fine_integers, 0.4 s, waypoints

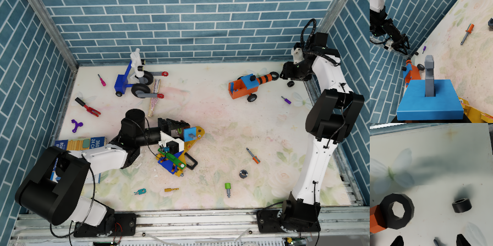R 562 -415 95, 47 5 -88, -7 -99 -10, 54. L 273 30 148, 24 -94 -23, -61 3 -79, 48. Camera -100 31 833, 51 0 -86, -2 -100 -1
56155,-41505,9538,-29679,1375,-7459,5403,27342,3009,14752,9708,-20769,17861,4782

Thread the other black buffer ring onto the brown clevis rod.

56725,-45115,8449,-30090,-232,-8187,5306,27340,3007,14752,9714,-20770,17884,3390
